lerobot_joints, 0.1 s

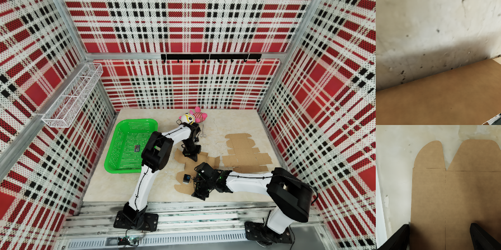R joints 59 99 47 -9 -11 -23, 170 36 15, 8 51 -86, 99 -12 2, 69. L joints -29 132 102 -63 26 -18, 341 37 16, -25 -35 -90, -11 -92 39, 0. Camera -119 70 855, 66 3 -75, 7 -100 2
{"right_j1.pos": 58.6, "right_j2.pos": 99.3, "right_j3.pos": 47.4, "right_j4.pos": -9.4, "right_j5.pos": -11.3, "right_j6.pos": -22.6, "right_grip.pos": 80, "left_j1.pos": -28.6, "left_j2.pos": 132.1, "left_j3.pos": 102.1, "left_j4.pos": -63.3, "left_j5.pos": 25.7, "left_j6.pos": -18.5, "left_grip.pos": 0}

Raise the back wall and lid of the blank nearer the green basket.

{"right_j1.pos": 56.1, "right_j2.pos": 101.1, "right_j3.pos": 50.2, "right_j4.pos": -14.4, "right_j5.pos": -15.7, "right_j6.pos": -22.7, "right_grip.pos": 72, "left_j1.pos": -28.7, "left_j2.pos": 132.7, "left_j3.pos": 101.6, "left_j4.pos": -62.6, "left_j5.pos": 24.4, "left_j6.pos": -18.7, "left_grip.pos": 0}
